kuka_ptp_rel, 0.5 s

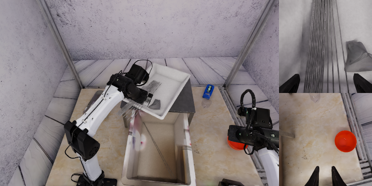R joints -6 54 62 -67 0 0, 220 -336 225, 52 -7 -85, -14 -99 0, 24. L joints -30 100 110 -71 -2 -3, 364 106 279, 45 -22 -87, -44 -90 0, 91. Camera -150 43 883, 67 9 -74, 9 -100 -4

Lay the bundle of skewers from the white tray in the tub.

L: PTP_REL {A1 0.10, A2 -0.42, A3 -0.77, A4 0.77, A5 0.18, A6 0.07}
L: GRIP(78.0)
